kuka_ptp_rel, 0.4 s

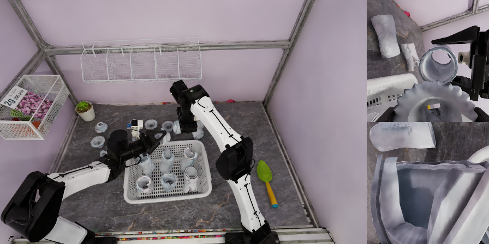R joints 30 131 141 -85 4 109, 427 -69 197, 26 8 -96, -95 -17 -27, 61. L joints -27 88 42 34 28 -65, 359 34 208, 55 -81 -18, -16 -32 93, 69. Camera -116 -50 876, 64 -1 -77, -3 -100 -1

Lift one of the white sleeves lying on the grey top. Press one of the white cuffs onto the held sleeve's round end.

R: GRIP(19.6)
L: PTP_REL {A1 0.11, A2 -0.02, A3 -0.03, A4 0.03, A5 0.08, A6 0.21}
L: GRIP(27.3)
